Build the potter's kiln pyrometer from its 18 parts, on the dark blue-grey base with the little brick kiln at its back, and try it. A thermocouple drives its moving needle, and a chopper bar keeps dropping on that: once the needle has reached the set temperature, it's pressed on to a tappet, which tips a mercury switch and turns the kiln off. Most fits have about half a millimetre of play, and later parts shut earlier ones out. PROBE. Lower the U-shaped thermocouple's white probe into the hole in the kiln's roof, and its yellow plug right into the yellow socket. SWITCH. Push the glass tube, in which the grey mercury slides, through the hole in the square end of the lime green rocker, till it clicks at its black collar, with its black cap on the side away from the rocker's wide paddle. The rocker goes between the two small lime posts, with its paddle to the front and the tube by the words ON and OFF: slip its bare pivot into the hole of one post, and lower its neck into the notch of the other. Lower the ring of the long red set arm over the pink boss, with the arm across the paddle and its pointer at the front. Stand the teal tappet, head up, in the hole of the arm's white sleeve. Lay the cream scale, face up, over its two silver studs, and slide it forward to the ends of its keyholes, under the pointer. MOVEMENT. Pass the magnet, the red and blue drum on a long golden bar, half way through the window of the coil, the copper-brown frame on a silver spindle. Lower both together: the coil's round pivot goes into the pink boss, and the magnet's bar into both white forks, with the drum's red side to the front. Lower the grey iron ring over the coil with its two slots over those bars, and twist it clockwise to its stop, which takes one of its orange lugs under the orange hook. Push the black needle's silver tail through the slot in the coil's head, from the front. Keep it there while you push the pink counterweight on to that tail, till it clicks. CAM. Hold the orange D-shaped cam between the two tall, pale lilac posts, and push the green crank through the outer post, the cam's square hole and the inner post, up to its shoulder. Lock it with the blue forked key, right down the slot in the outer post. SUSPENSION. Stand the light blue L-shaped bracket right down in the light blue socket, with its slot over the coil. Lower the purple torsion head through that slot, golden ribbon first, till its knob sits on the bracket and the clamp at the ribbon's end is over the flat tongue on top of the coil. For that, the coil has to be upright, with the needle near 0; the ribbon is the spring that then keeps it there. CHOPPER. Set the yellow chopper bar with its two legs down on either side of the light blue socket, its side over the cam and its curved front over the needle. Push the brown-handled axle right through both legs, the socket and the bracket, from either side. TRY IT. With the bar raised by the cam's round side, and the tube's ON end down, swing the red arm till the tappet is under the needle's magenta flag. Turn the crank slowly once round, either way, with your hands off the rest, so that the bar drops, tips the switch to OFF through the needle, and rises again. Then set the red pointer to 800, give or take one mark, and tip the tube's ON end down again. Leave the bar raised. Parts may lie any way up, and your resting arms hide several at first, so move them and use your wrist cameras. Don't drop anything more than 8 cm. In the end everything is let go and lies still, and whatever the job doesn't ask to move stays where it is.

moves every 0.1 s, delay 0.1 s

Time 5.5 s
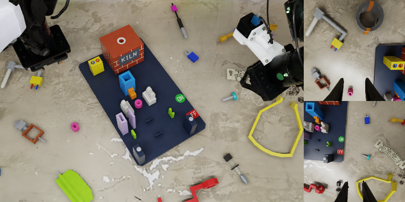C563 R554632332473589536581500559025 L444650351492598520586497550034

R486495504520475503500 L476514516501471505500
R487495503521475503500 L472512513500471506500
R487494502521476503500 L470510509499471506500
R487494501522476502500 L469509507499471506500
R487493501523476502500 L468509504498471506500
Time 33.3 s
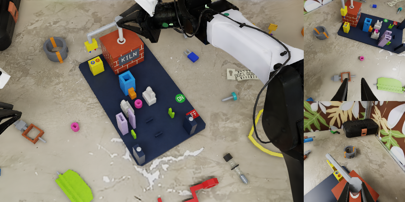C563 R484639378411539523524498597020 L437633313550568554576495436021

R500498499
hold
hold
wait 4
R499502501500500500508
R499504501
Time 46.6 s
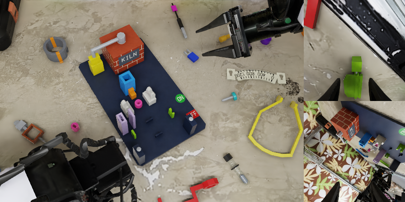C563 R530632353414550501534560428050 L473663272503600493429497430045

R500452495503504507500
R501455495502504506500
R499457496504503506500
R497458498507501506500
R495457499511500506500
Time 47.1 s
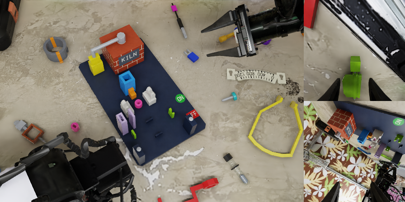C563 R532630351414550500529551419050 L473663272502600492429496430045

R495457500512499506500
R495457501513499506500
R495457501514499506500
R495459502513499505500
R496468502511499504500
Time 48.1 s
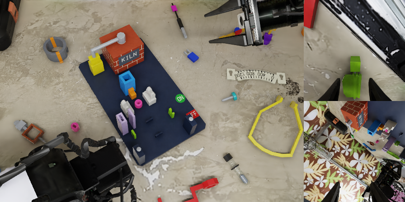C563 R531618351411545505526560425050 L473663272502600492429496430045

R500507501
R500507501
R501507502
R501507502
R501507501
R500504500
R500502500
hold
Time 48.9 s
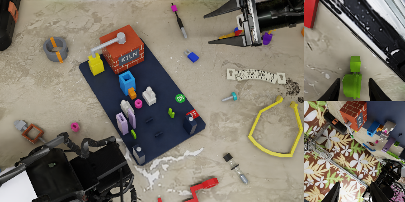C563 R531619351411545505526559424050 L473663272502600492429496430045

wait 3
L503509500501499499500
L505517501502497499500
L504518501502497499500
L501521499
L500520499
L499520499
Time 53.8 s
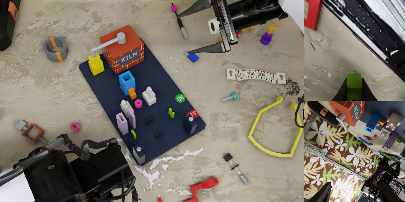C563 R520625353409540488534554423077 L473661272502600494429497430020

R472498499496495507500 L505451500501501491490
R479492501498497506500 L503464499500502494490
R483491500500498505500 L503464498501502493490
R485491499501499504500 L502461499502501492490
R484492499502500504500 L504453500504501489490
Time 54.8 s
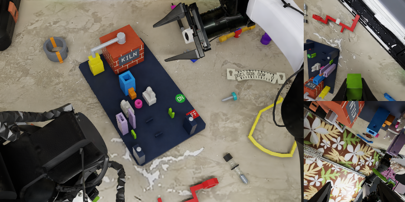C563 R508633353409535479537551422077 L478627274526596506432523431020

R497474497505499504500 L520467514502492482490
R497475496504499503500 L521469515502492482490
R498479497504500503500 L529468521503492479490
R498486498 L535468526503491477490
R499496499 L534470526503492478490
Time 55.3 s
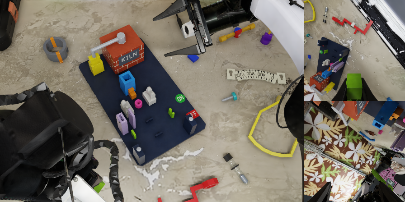C563 R507626352407533481535555424077 L481619279538592510442532425020

R500507500 L538471530503491477490
R500512501497500499500 L540472534503491476490
R500511501497500499500 L538473534504492477490
R500510501 L539474537504492476490
R500509501 L539475539504492475490
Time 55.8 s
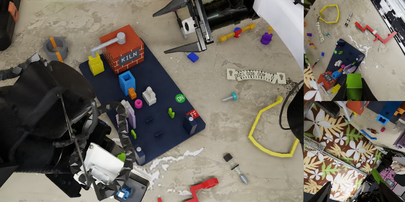C563 R507624352407532481535557425077 L489615288551584517458541420020

R500509501 L537478539503492476490
R500508501 L536481541502492476490
R500508501 L536481544503493475490
R500508501 L533480542504493476490
R500505501 L531480545504494475490
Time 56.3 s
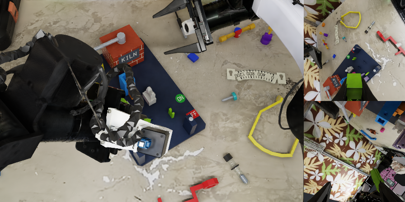C563 R507625352407532481535556425077 L498614301564573524477548416020

R500502500 L530479546505494474490
L527479545505494475490
L524479546506495474490
L521476548507495472490
L517475543507496474490
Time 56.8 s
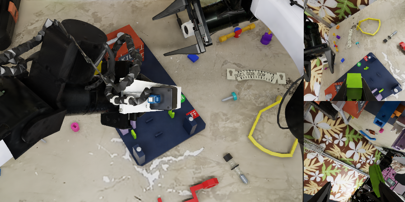C563 R507626352407532480535554424077 L506616318576557532499550414020

L513474541508497474490
L511472537509498474490
L508473535509498475490
L507474528509499480490
L506474523510500482490
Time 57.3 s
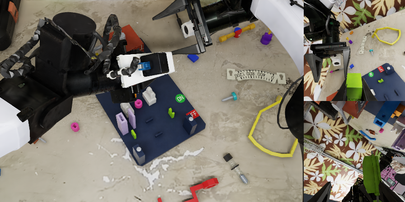C563 R507626352407532480535554424077 L507617332583539539517549415020

L504474519511501484490
L502478518510501485490
L501481517509501487490
L501482515509501489490
L500482513509501489490
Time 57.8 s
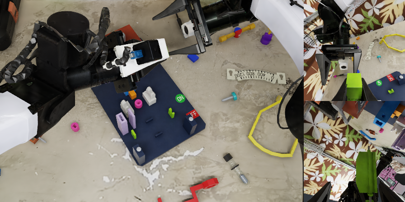C563 R507626352407532480535554424077 L507616338586528542525550417020

L500482512509501490490
L499484512508501490490
L500484510508501492490
L500484507508501493490
L501484504507501494490
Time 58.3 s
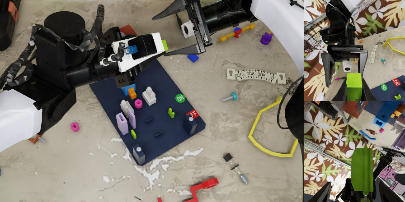C563 R507626352407532480535554424077 L507615341588521543528550418020

L500484503507501495490
L500486503506501495490
L500487503506501496490
L500488503505501496490
L500491503504500497490
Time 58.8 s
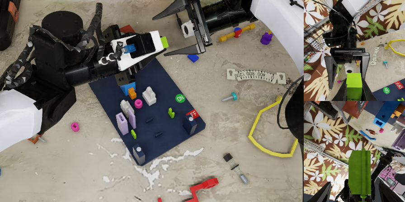C563 R507626352407532480535554424077 L507613341589518543529552419020

L500494502503500498490
L500496501
hold
hold
hold
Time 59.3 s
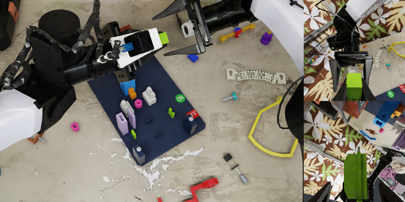C563 R507626352407532480535554424077 L507611342589514543530554421020

hold
R492502502502501499500
R485504503503503498500
R485503503504503499500
R484499504504502500500
R486496507505502500500
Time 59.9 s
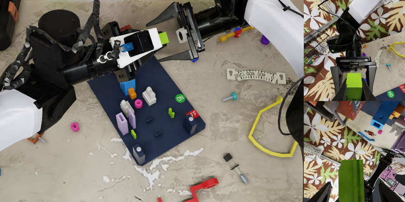C563 R503629350408533480536553423077 L507611342589514543530554421020

R487498506504502500500
R490500504
R492499502
R493498502502501500500
R494497500
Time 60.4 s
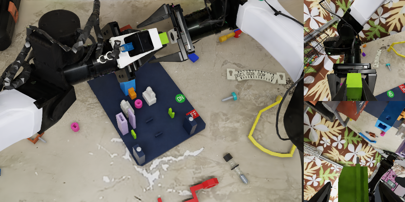C563 R499631350408534481536554424077 L507611342589514543530554421020

R493497499501500500500
R495497500
R497495501
R499494502501501501500
R500494503
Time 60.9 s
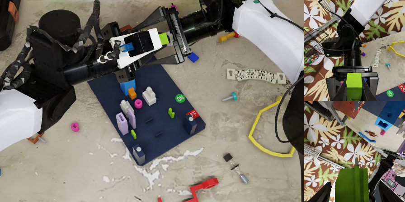C563 R497631349408534480536553424077 L507612342589514543530553421020

R500494503
R500494502
R500494502
R500494502
R500495502
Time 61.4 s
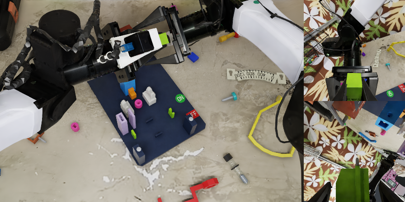C563 R497631349408533480536553423077 L507612342589514543530553421020

R500497502
R500498501
hold
hold
R501500501501500500460
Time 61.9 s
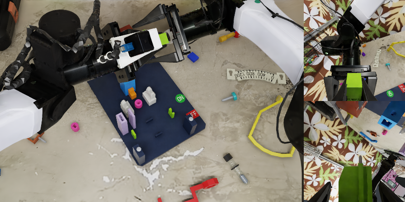C563 R497630349408533481535554424077 L507612342589514543530553421020

R501500501501500500460
R500500501501500500460
R500500500501500500460
R501500500501500500460
R500500500501500500460
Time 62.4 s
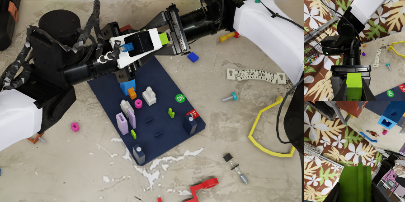C563 R497630349408533481535554424047 L507611342589514543530553421020

hold
hold
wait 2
R500500501 L500500500500500500514
L501501499500501500514
R500501501 L490501492499501501513
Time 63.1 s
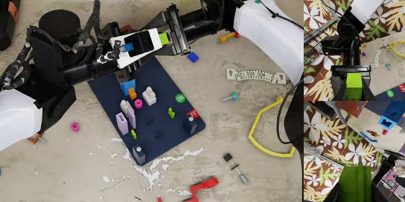C563 R497630350408533481535555424047 L507611342589514543530553421026

R500501501502499500490 L478500486499502503500
R500504500506498499490 L465505485495499504500
R500506498511496499490 L460506487493497505500
R500508496514495498490 L459511489490495506500
R500507496510496498490 L473514491491498505500
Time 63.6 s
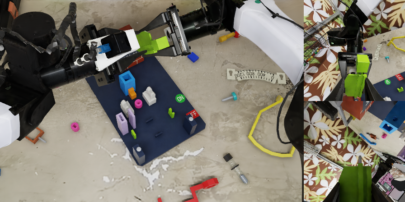C563 R497631350408535482536560428047 L497612341587518546532552421033

R499508494511495497490 L472518491488497506500
R499509492512494497490 L469520490487495505500
R499510491514493497490 L462519490486493506500
R499510490516492496490 L459518488485492505500
R500510490517491496490 L460519488484491505500
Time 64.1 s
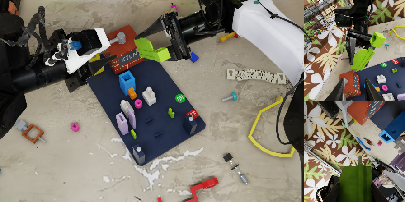C563 R497634349410540483542571444047 L481617340579530554539542418033

R500509490516492496490 L464521486484492504500
R500510490516491496490 L465523482483492504500
R501510490516490496490 L464523480483492503500
R500510491515491496490 L467521479484492503500
R501510490516490496490 L467520476483492503500
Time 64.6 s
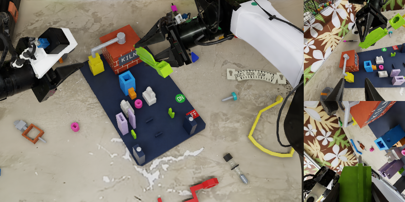C563 R498637348413547484550580466047 L464622338569543559551530419033

R501510489517489496490 L468521472482492502500
R501509489515489496490 L471520473483492502500
R501509489515489496490 L472520469483492501500
R502510489515488496490 L473521466482491501500
R502509490513489497490 L475520467483492501500
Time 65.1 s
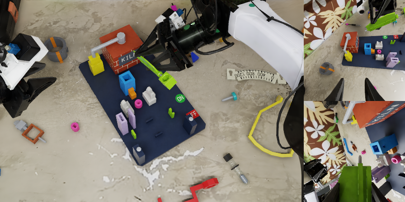C563 R498640346417553484555583487047 L452626331560553560561519423033

R502509489514488497490 L477519464482492500500
R502510489515488496490 L477520460481491499500
R502509489512489496490 L481518463483492499500
R502509488514488496490 L484514466485492498500
R502509489516486496490 L486511471488493497500
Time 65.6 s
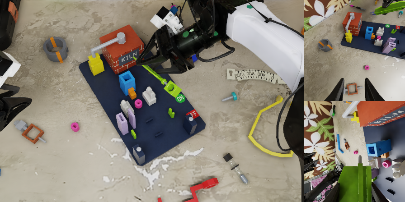C563 R500643345420558484557581512047 L440630321551563558572505431033

R503510488518484496490 L491509478491495497500
R504511487519482496490 L498507484494498498500
R505512486519481495490 L505505488495502498500
R506512485518480495490 L505505490496502498500
R506512485518480495490 L505504492497502498500
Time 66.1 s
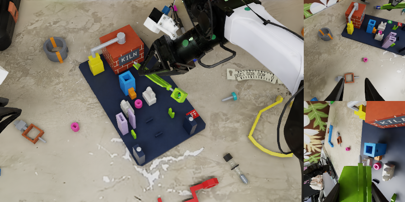C563 R501647343426565484554572544047 L435632315547567557578498437033

R506511485518479495490 L505503493498502498500
R507511484517479495490 L504502494
R507511485517478495490 L504501495
R507511484516478495490 L503499497
R508511484515478495490 L502499499
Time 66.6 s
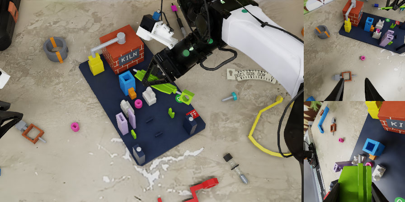C563 R503650341433572484542555573047 L436633313548568555577496437033

R508511483514477495490
R508511483514477495490
R509511483514477495490
R509511482513476495490
R510510483512476495490
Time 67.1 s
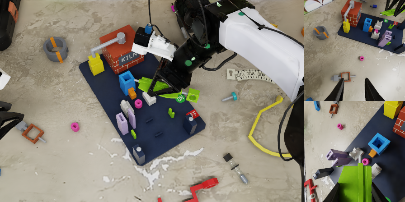C563 R505653338440578483521535591047 L437633313550568554577495436033

R510510483512475495490
R510510482511475495490
R511510481510475495490
R511510481509475495490
R511510481509475495490
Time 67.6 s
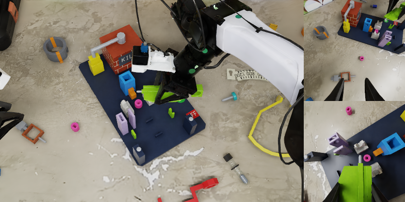C563 R507655336448584483493516598047 L437633313550568554577495436033

R511510481508474495490
R512510480508474495490
R511511481507474495490
R511511481507474495490
R506517484505479496490
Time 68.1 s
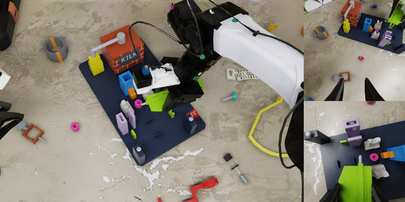C563 R509657333456588482463501593047 L437633313550568554577495436033

R502522486503484497490
R499524488502489498490
R498518492501494498490
R498516492499497498490
R498513492497500498490
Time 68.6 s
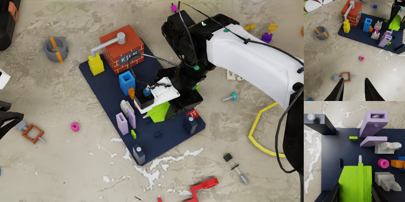C563 R509663330460590481447495585047 L437633313549568555577496436033

R499514490495501498490
R499514488494502497490
R499515488494502497490
R499515487493502497490
R500516487493503497490
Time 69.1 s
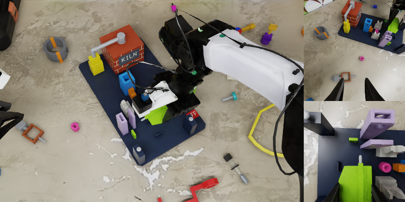C563 R507666330460590481446493584047 L437633313549568555577496436033

R501513489493503497490
R501512489493503497490
R500509491494502497490
R501509490493502497490
R502509490493502497490
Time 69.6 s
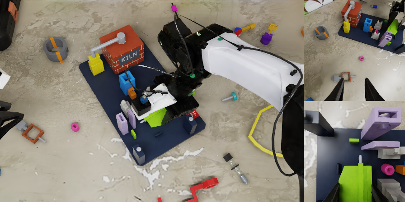C563 R507667329460590482446493584047 L437633313549568555577496436033

R502509490493502497490
R502509490493502497490
R502508491494501497490
R502508493495501498490
R502507495496501498490
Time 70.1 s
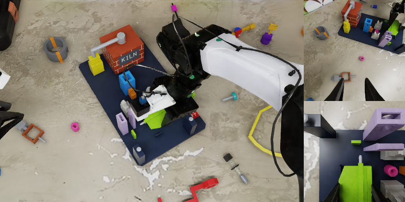C563 R507668328461590480448497585047 L437633313549568555577496436033

R501504497
R500502498
hold
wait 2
R501476498499500500490
R504453496497500499490
